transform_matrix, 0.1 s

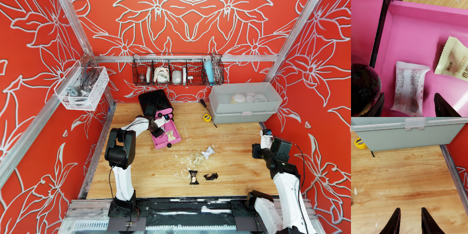R 264 -363 162, 76 -8 -64, -10 -99 1, 31. L 452 189 49, 38 -22 -90, -79 -58 -20, 65. Camera -122 69 874, 64 0 -77, 0 -100 -1
right matrix: 0.640 -0.103 0.761 0.264 -0.061 -0.995 -0.083 -0.363 0.766 0.007 -0.643 0.162; gripper: 0.031
left matrix: 0.475 -0.792 0.383 0.452 -0.787 -0.577 -0.218 0.189 0.393 -0.198 -0.898 0.049; gripper: 0.065

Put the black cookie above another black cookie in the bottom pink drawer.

right matrix: 0.642 -0.103 0.760 0.264 -0.062 -0.995 -0.083 -0.363 0.764 0.006 -0.645 0.162; gripper: 0.030
left matrix: 0.468 -0.791 0.393 0.427 -0.788 -0.576 -0.220 0.178 0.400 -0.207 -0.893 0.111; gripper: 0.066
